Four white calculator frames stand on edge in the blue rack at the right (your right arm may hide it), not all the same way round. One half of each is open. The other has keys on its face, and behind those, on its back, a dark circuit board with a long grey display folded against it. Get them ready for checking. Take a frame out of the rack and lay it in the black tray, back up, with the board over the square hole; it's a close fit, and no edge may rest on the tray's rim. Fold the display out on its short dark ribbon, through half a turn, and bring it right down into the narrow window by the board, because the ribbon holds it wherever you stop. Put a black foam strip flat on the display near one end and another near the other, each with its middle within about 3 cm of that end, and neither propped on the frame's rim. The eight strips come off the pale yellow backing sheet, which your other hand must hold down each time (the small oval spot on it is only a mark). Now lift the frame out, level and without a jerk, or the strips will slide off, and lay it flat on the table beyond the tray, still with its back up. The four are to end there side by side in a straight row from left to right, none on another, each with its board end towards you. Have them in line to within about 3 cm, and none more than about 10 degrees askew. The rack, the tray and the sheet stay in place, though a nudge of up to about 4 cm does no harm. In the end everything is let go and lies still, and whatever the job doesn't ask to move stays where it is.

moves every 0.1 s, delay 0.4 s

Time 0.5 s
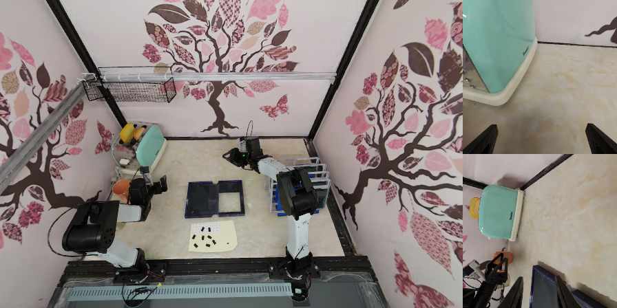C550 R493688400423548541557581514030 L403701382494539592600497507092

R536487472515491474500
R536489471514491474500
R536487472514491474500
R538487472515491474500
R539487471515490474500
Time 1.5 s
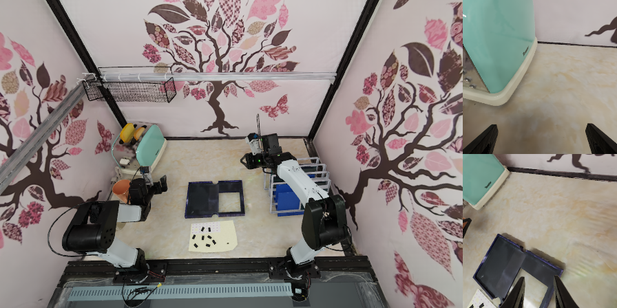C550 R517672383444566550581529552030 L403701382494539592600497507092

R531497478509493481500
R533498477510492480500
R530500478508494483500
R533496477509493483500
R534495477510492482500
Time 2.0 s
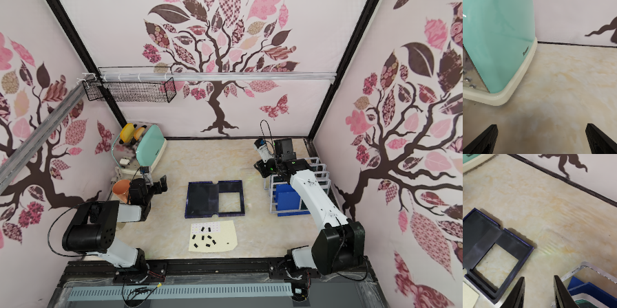C550 R530668374457570557579499561030 L403701382494539592600497507092

R531499479508493484500
R532499476509492482500
R533499475510491481500
R528500479508493484500
R528499479509492482500
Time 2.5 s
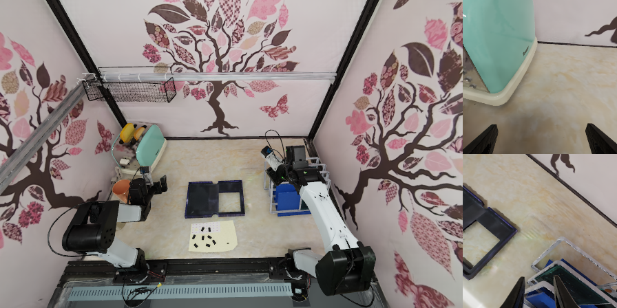C550 R543667366468570563573476564030 L403701382494539592600497507092

R528500479510490480500
R532503477511490478500
R530501476513488477500
R524501480513486476500
R521501483513486476500
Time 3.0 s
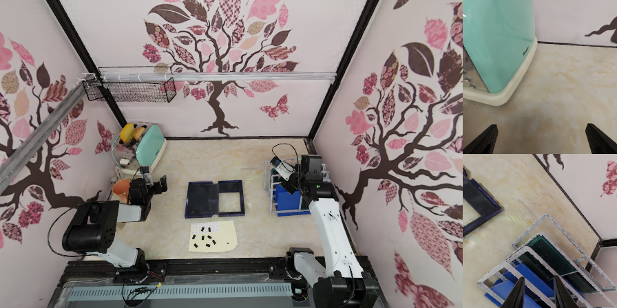C550 R556666359479568570561453564030 L403701382494539592600497507092

R517501488514485476500
R516500491515485476500
R514500493516485476500
R513498494517485475500
R511498496516485475500
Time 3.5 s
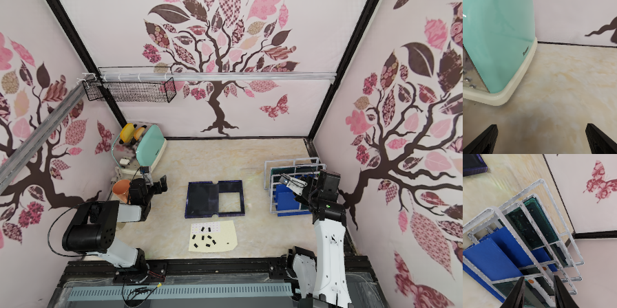C550 R569669350491562578539430560030 L403702382494539592600497507092

R510498498516485476500
R504496501512487483500
R499498505509490488500
R494498508507492493500
R495502509505494495500
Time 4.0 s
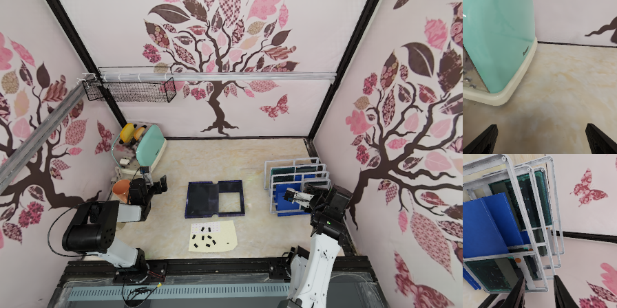C550 R577671346499550587511414550030 L403702382494539592600497507092

R496503508504496497500
R497502508504497498500
R498504508503498498500
R499505507502498499500
R500504506
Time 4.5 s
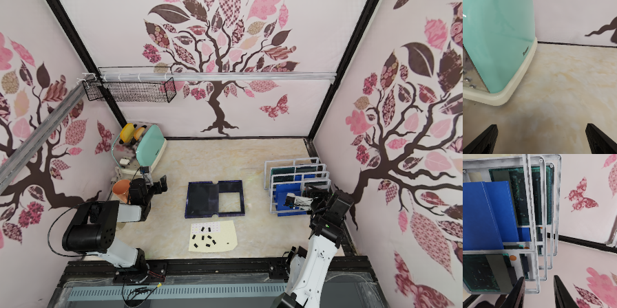C550 R578673348497545589500411545030 L403702382494539592600497507092

R501501504
R500500503
hold
hold
hold
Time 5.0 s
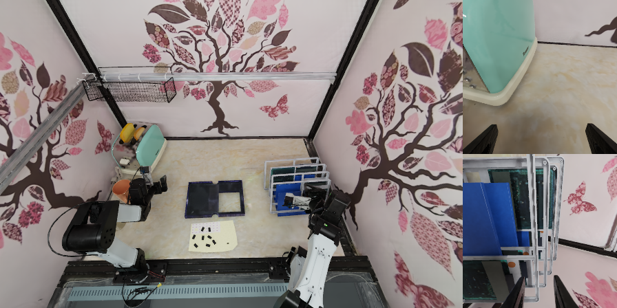C550 R578675350496544590497410544030 L403702382494539592600497507092

hold
hold
hold
hold
hold
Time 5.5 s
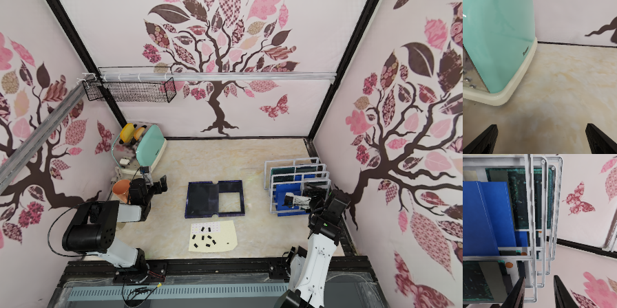C550 R578675350496543590497410543030 L403702382494539592600497507092

R500501501500499501500
R500502502500498501500
R499505505500493503500
R498507508500488505500
R497509511500483506500
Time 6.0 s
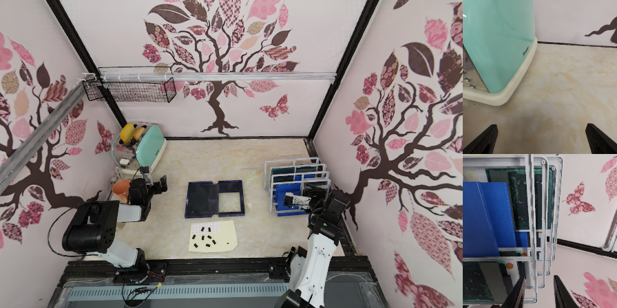C550 R578675351496543590497410543030 L403702382494539592600497507092

R495506513502479506500
R493496511505482503500
R493487512508485501500
R492484511508488499500
R494486512507490499500
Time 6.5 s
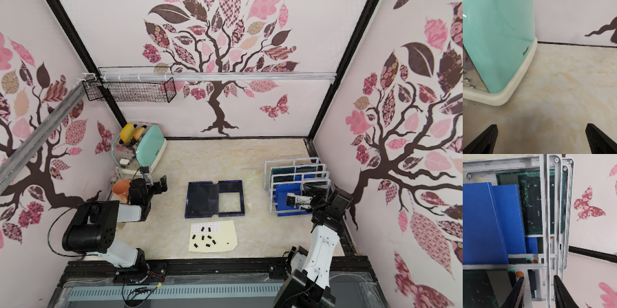C550 R578684353482548586502413549030 L403702382494539592600497507092

R496488509506492499500
R495489509505494498500
R495490509505495498500
R494491510504496498500
R496493510503497499500
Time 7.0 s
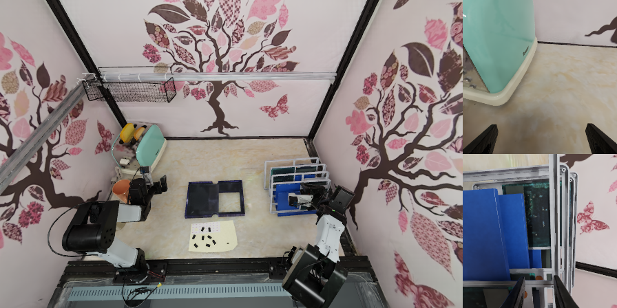C550 R578685357471546584500412548030 L403702382494539592600497507092

R498494508
R500494505
R502494503
R501493502
R501494502
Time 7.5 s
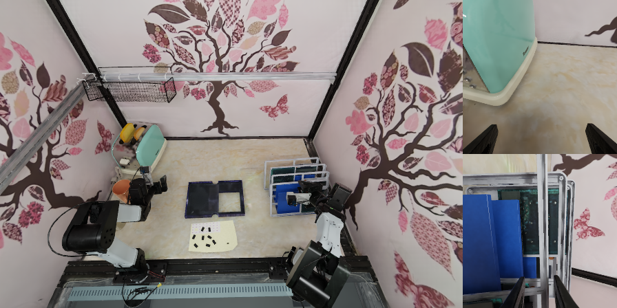C550 R575685360468544584497411545030 L403702382494539592600497507092

R501494501
R501494501
R501495501
R500497500
hold
hold
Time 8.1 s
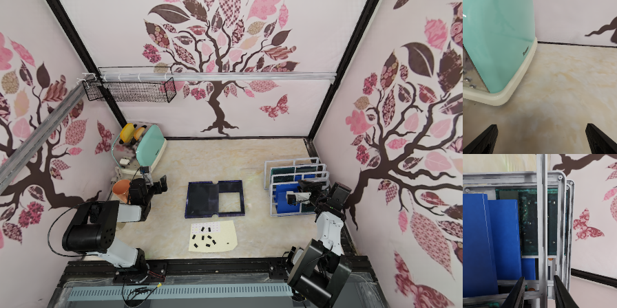C550 R576684360468543584497411545030 L403702382494539592600497507092

hold
hold
hold
hold
hold
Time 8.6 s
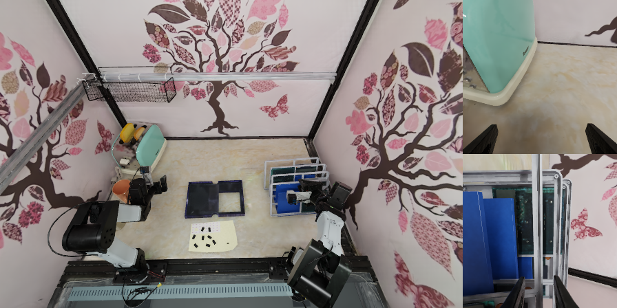C550 R576683360468543584497411545030 L403702382494539592600497507092

R499499501499500500500
R499500502498500499500
R499501502496500499500
R499504502494500499500
R500507501493501499500
R500510501492501499500
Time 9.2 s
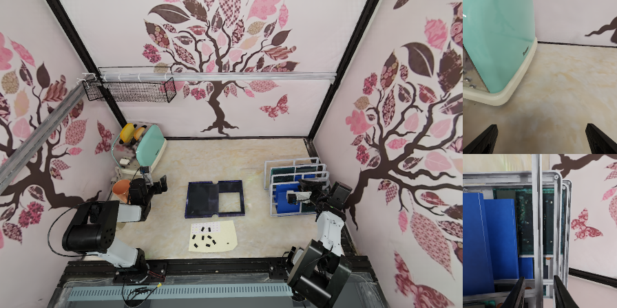C550 R576683361468543584497411545030 L403702382494539592600497507092

R500512500492501499500
R500512501492500499500
R501510500493500499500
R501509500495500499500
R501508499496500499500
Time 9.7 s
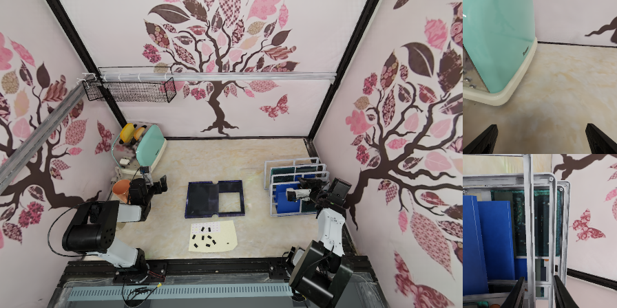C550 R575682361468548582496413549030 L403702382494539592600497507092

R500508499
R500507500
R500505500
R500503500
hold
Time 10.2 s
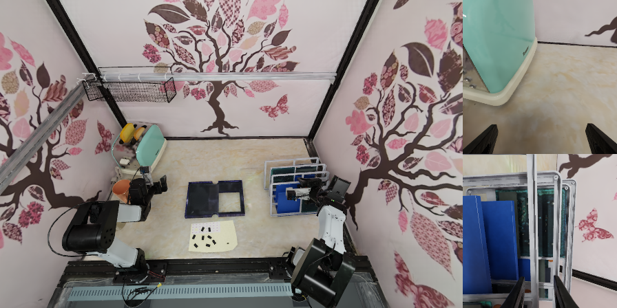C550 R575683361468552580496415553030 L403702381494539592600497507092

hold
hold
R500500500501500500471
R500500500501500500471
R500500500501500500489
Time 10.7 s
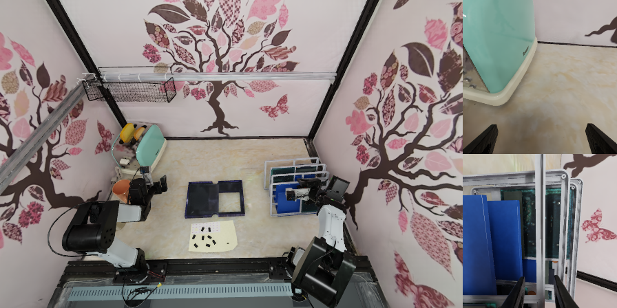C550 R575685361469553579495416555030 L403702381494539592600497507092

R500502499
R500497500
R500493501500500500495
R493483503497501500495
R486473506495501500495
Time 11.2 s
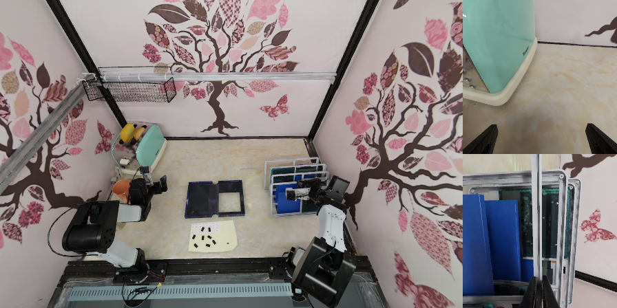C550 R575684362469553579495416555006 L403702381494539592600497507092

R474470505492502499495
R468472502489504499496
R463479498486507499496
R478487497488508500496
R480488496487510500496
R480487497486511499495
R468483499485509498495
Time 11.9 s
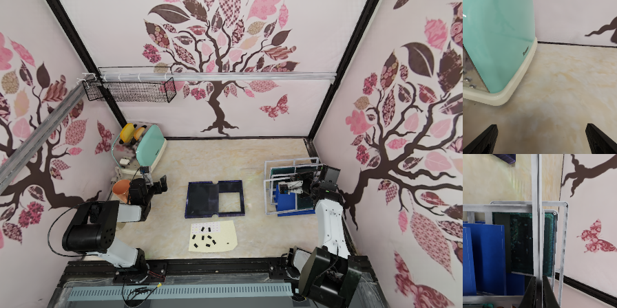C550 R562676364466561571490422562006 L403702381494539592600497507092

R478487500489509499495
R481492499487511499495
R479493498485511499495
R468488501484509499495
R478489500489508499495
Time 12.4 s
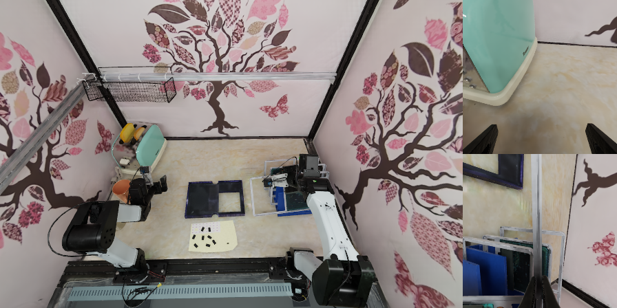C550 R547671363469573561490434574006 L403702381494539592600497507092

R480494500489509499495
R477498499487509498495
R467496503485508499495
R461498505485507499495
R464501504485507499495
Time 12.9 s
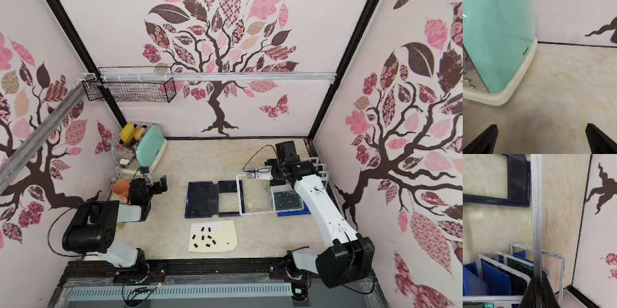C550 R537668363474583550493447585006 L403702381494539592600497507092

R464504503485507499495
R478504500489506499495
R478506501489506499495
R476509502488505499495
R468509507488504499495
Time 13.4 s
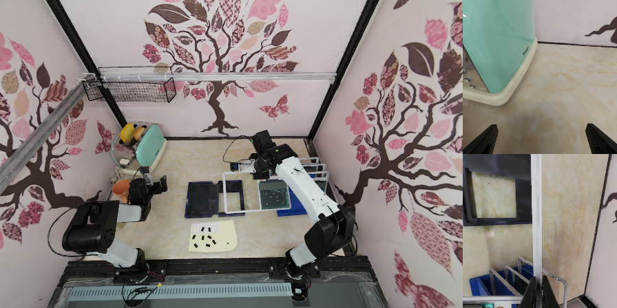C550 R519669367477591534493463593006 L403702381494539592600497507092

R464517507488503499495
R466521504487503500495
R472520503489503500495
R473522504490502501495
R473525504491502502495
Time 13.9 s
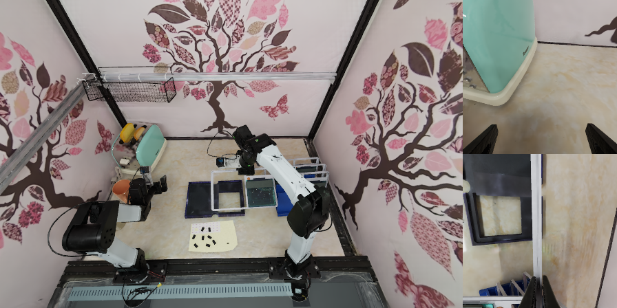C550 R506673371479595523495475597006 L403702381494539592600497507092

R475524504492502503495
R475527505493501503495
R473528507494501503495
R473525509495501504495
R471527510495501504495
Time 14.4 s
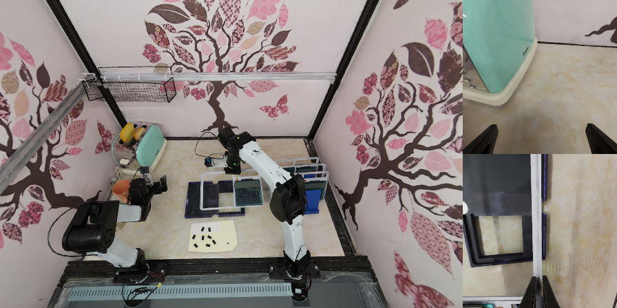C550 R496683374481597513495485599006 L403702381494539592600497507092

R472527509495501504495
R473525509495501504495
R480516505496501504495
R483513503496501504495
R485510502496501503495
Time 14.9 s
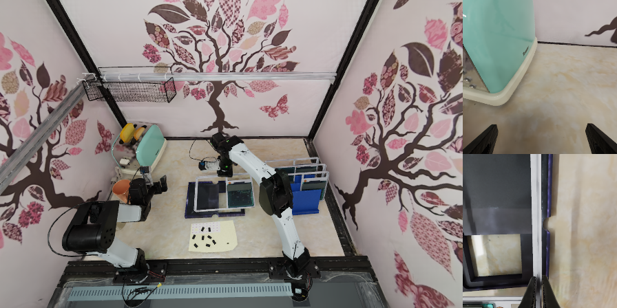C550 R486696378480598507495492600006 L403702381494539592600497507092

R485510503497501503495
R486512500496501502495
R490512497495501502495
R490509498495501502495
R491508499496501502495
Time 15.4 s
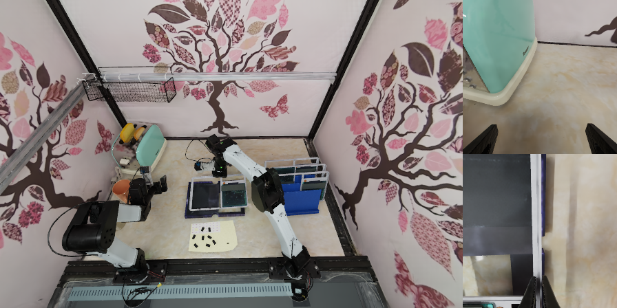C550 R481701382478597507495492600006 L403702381494539592600497507092

R491508498496501502495
R492509496495501501495
R493507496495501501495
R494505496496501501495
R498503493495501501495
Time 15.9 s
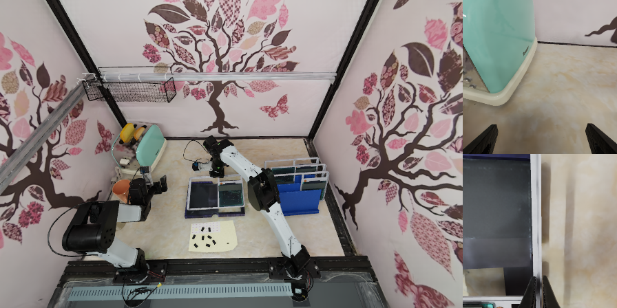C550 R478705383477597505495493600006 L403702381494539592600497507092

R498502493495501501495
R498502493495501501495
R498502493496501501495
R499503494496501501495
R500503495
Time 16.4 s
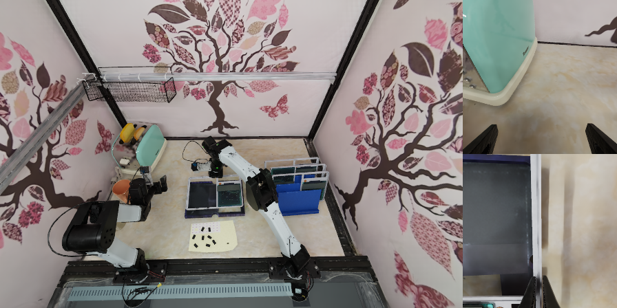C550 R477706384477597505495494600006 L403702381494539592600497507092

R501503496
R501503498
R501503499
R501503499
R501502500
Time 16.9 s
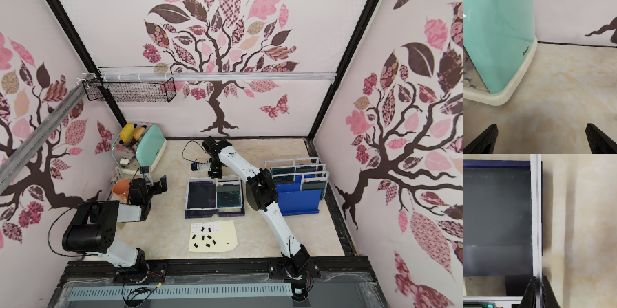C550 R476706382475597502496497600006 L403702381494539592600497507092

R501502500
hold
hold
hold
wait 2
R502504500501499499495
